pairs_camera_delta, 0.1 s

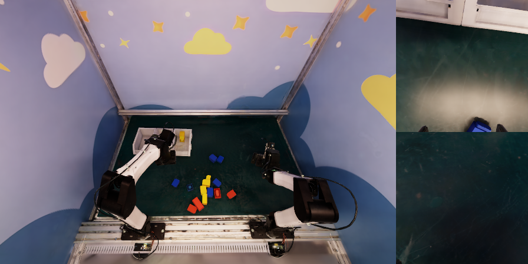R 392 151 964, 20 -21 96, 97 21 -15, 97. L -164 164 890, 2 44 90, 100 -9 2, 53. Camera 908, 0 -63 -78

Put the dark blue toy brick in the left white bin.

R: position x=+0 y=+0 z=+0 rotation rx=+0.1 ry=+0.0 rz=+0.0 | L: position x=+8 y=+10 z=-8 rotation rx=+4.0 ry=-6.8 rz=-3.3 grip=+1
